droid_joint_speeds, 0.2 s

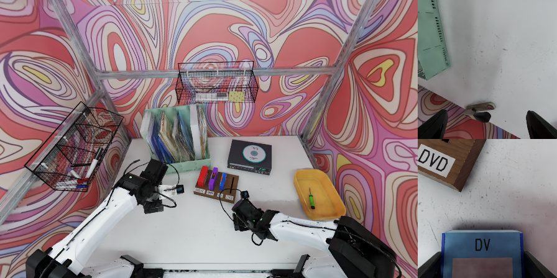R joints 48 81 32 -18 19 35, 224 -127 21, 49 9 -87, 17 -99 0, 79. L joints -22 72 62 -63 -15 60, 258 246 163, 37 14 -92, -91 -15 -38, 85. Camera -89 3 843, 70 3 -71, 1 -100 -3

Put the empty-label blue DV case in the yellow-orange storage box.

[0.00, 0.00, 0.00, 0.00, 0.00, 0.00, 0.58, 0.00, 0.00, 0.00, 0.00, 0.00, 0.00, 0.05]
